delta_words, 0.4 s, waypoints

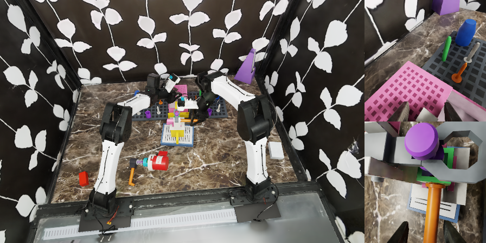R 35 753 498, -48 83 -28, -11 26 96, 40. L -34 798 718, 72 47 51, 59 -2 -81, 40. Camera 880, -1 84 55, 100 1 0

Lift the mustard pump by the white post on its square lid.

R right 25 up 38 away 2 tipaway 3 cw 9 tipleft 2 open 12 L left 7 up 38 near 10 tipleft 1 open 1
